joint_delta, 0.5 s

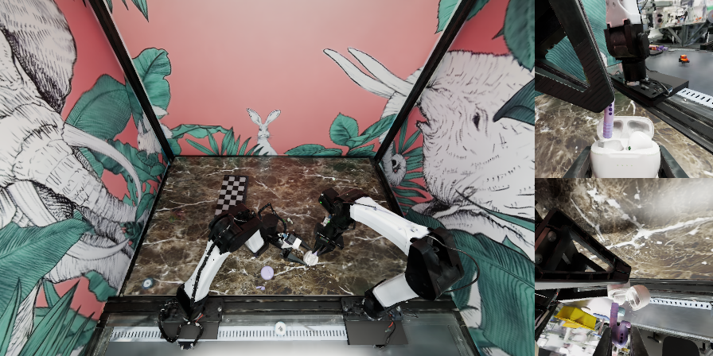R joints 26 87 62 -73 -33 45, 160 -119 130, -35 43 -83, -41 -87 -27, 13. L joints -45 132 49 77 76 16, 161 -95 75, -53 -85 -2, -84 53 -16, 49. Camera -121 62 880, 63 -1 -77, -1 -100 1

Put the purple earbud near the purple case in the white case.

R495498487507487521497 L500500500491500500458
